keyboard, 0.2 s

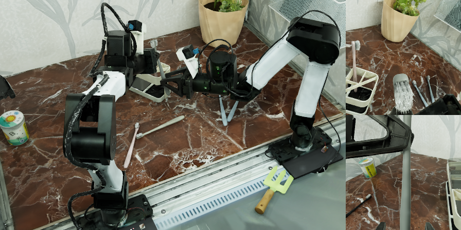R -22 786 955, -95 11 29, 31 18 94, 36. L -56 710 971, 51 33 80, 85 -34 -40, 7. Camera 968, 0 70 71, 100 0 0

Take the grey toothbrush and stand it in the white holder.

R> d3 s1 L> x7
